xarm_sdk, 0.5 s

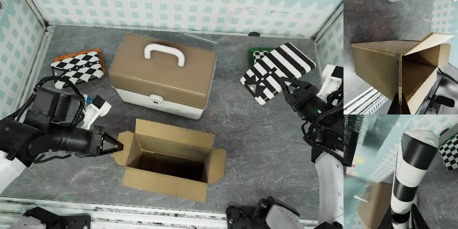R 342 -363 238, 90 35 -27, -2 -58 -81, 19. L 188 92 212, -2 -78 -62, -15 -62 77, 2. Camera 19 -34 807, 39 -2 -92, -4 -100 1
right.set_servo_cartesian([342.1, -362.6, 238.0, -108.6, -31.0, -59.0])
right.set_gripper_position(177)
left.set_servo_cartesian([187.7, 91.9, 212.0, 128.9, -6.2, -6.4])
left.set_gripper_position(18)

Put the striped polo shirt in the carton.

right.set_servo_cartesian([256.1, -303.5, 321.8, -125.9, -47.5, -22.6])
right.set_gripper_position(0)
left.set_servo_cartesian([187.0, 92.8, 208.8, 129.0, -6.0, -6.3])
left.set_gripper_position(0)
